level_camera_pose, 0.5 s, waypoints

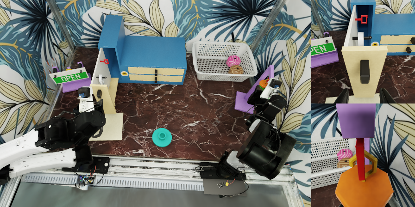R 506 670 494, 30 17 94, 95 1 -31, 25. L -220 604 371, 2 34 94, 100 -1 -2, 37. Camera 848, 2 86 52, 100 -2 0
R627668373530517594595501469025 L445651343502534594600499498037

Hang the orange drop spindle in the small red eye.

R627666373530515594595500469000 L445651343502534594600500498037
